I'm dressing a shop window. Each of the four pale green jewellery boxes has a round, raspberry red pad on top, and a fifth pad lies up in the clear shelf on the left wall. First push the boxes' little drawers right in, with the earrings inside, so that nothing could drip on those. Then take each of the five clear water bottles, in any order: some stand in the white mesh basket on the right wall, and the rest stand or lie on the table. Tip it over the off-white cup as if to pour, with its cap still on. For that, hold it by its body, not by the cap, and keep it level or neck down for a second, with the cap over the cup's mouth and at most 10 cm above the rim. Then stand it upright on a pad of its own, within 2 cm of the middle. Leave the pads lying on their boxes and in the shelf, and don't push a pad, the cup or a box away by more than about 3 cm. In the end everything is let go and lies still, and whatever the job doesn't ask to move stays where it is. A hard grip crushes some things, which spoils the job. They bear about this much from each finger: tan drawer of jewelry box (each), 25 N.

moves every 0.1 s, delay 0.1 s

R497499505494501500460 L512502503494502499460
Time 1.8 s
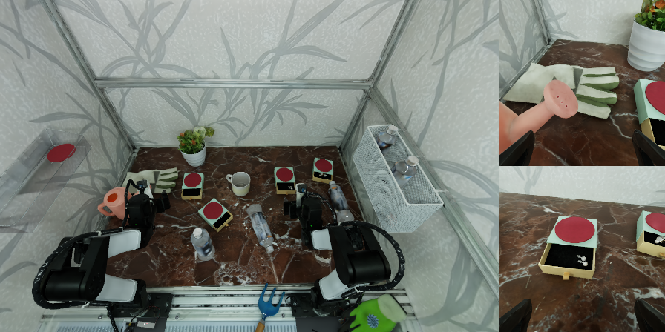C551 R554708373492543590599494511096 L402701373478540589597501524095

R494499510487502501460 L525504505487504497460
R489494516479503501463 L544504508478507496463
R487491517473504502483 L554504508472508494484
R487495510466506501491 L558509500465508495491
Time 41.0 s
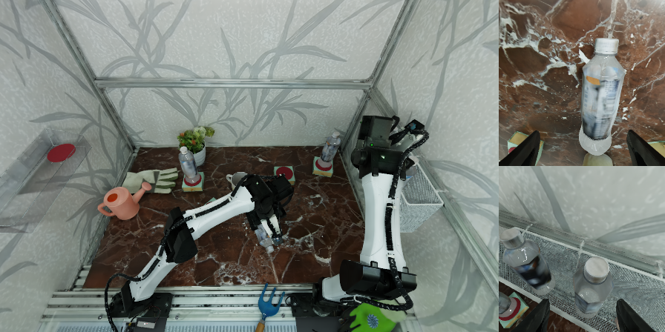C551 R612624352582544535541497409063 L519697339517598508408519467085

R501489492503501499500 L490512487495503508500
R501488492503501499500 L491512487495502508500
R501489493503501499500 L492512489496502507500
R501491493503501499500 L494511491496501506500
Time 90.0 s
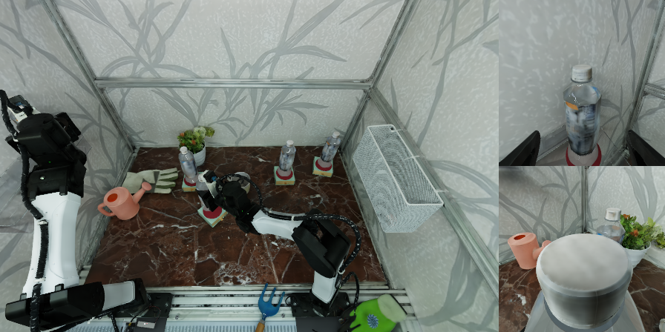C551 R459675365424520562563499577052 L361598362422501562562500578084

R502504499
hold
hold
hold
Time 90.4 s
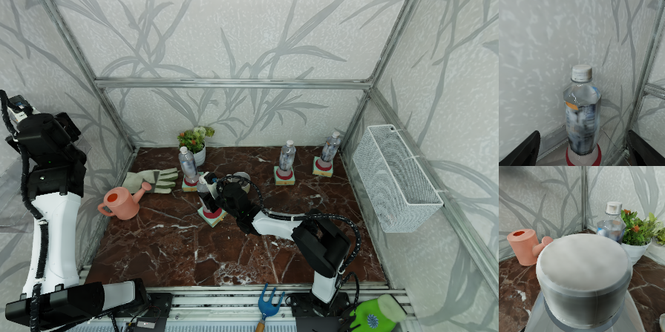C551 R459676365425521562563499577052 L361598362422501562562500578084

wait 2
R501505500
R502511499
R501516499
R500518501
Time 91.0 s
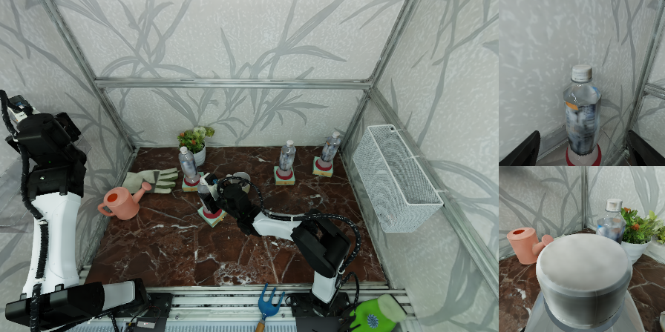C551 R460678364425521562563499577052 L361598362422501562562500578084

R499515502
R499512502
R499506502
R499504501
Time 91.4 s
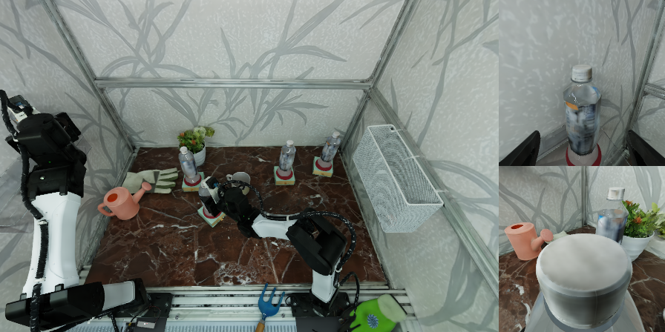C551 R460682364424521562563499577052 L361598362422501562562500578084

R499504501
R500504501
R499504501
R500504501
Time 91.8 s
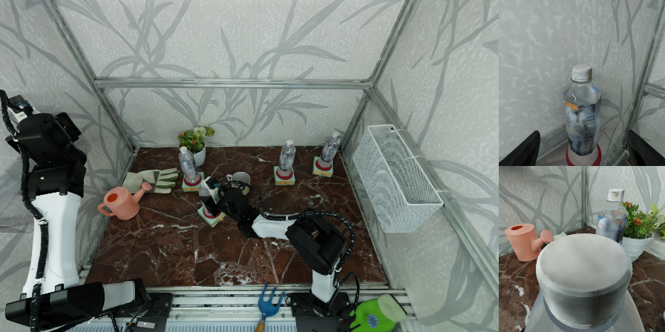C551 R460682364424520562563499577052 L361598362422501562562500578084

R500504501
R500504501
R500504501
R500504500
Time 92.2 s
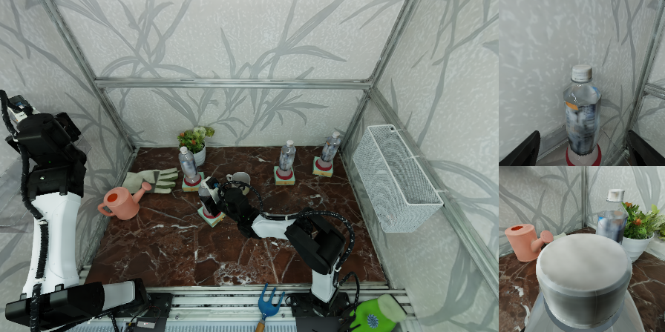C551 R460682365424520562563499577052 L361598362422501562562500578084

R500504500
R500504500
R500503500
R500503499499500499540
R500503500499500499540
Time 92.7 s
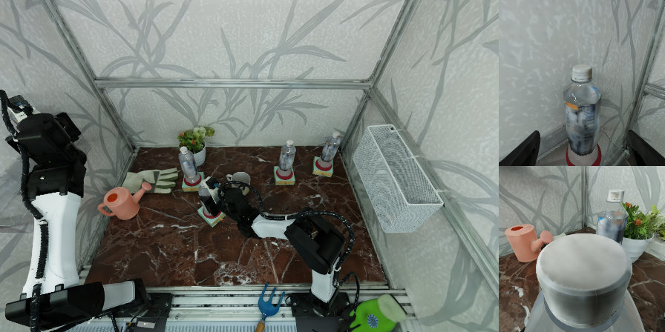C551 R460682365424520562563499577058 L361598362422501562562500578084

R500503500499500499537
R500501500500500500506
hold
R500498500
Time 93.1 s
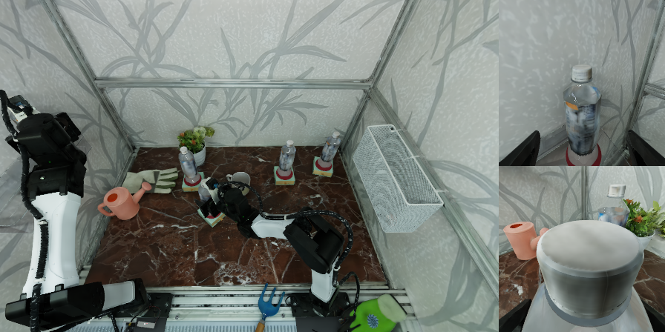C551 R460683365424521562563499577094 L361598362422501562562500578084

R500498500
R500498500
R500498500
R500498500
R500498500
R500498500
R500498500
R500498500
R500498500
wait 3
R508496493
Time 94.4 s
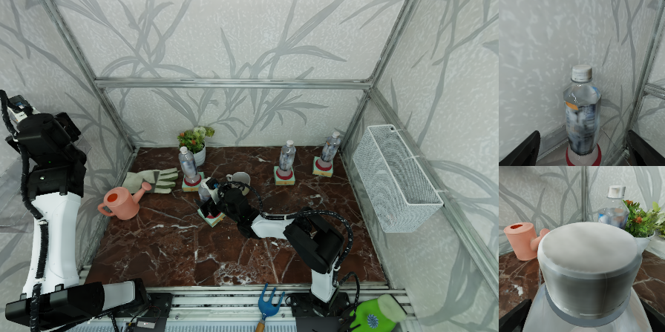C551 R460683365424520562563499577094 L361598362422501562562500578084

R516493487
R527486477
R534472471
R534467471502500503500
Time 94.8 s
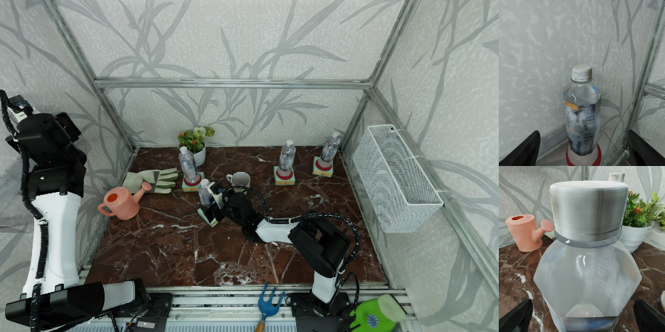C551 R467683358425522562563500577094 L361598362422501562562500578084

R531473474
R523485481
R517495485
R510501491498500497500
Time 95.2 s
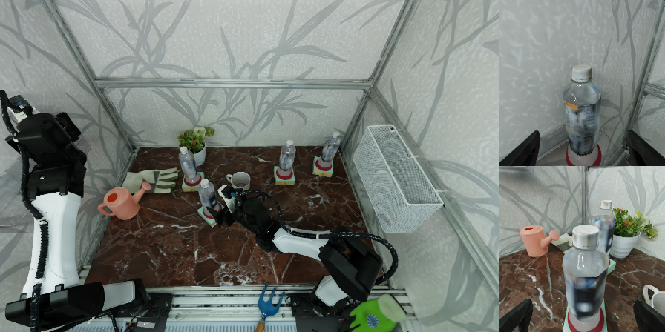C551 R475675351424518562563499577094 L361598362422501562562500578084

R506503495498500497500
R503501498
R503500498
R502499498
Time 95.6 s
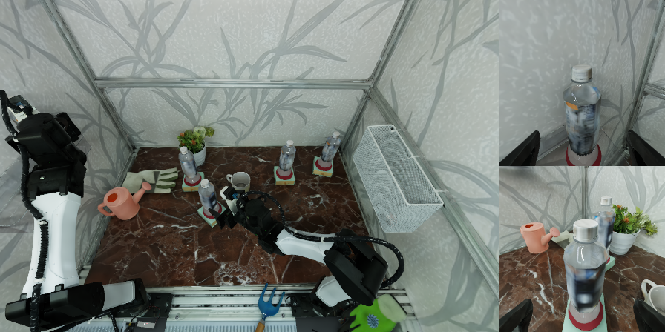C551 R476676351424520562563499577094 L361598362422501562562500578084

R502498498
R502498498
R501497499
hold
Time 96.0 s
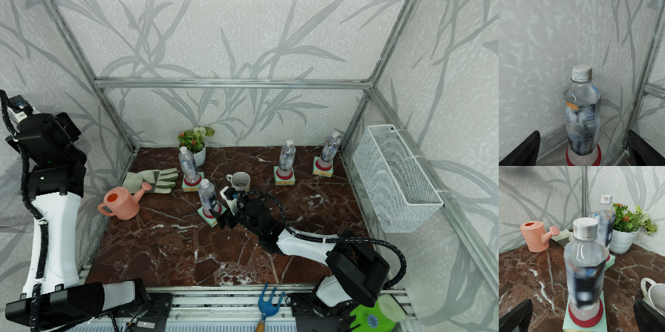C551 R476676350424521562563499577094 L361598362422501562562500578084

hold
hold
hold
hold
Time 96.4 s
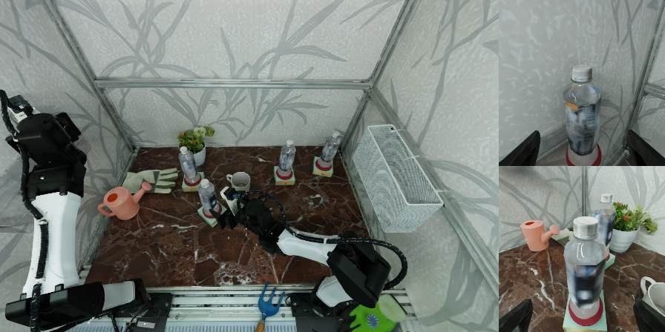C551 R476676350425521562563500577094 L361598362422501562562500578084

hold
hold
hold
hold
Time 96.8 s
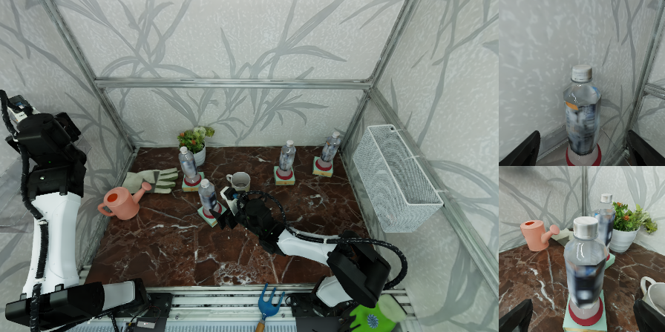C551 R476676350425521562563500577094 L361598362422501562562500578084

hold
hold
hold
hold
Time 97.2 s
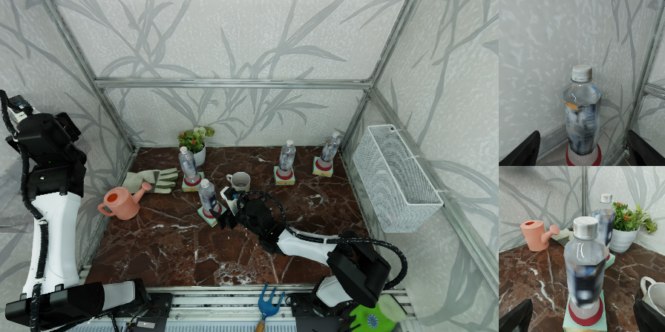C551 R476676350425521562563500577094 L361598362422501562562500578084

hold
hold
hold
hold
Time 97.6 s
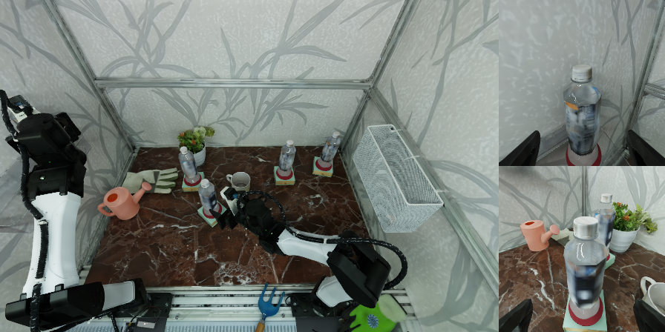C551 R476676350425521562563500577094 L361598362422501562562500578084

done
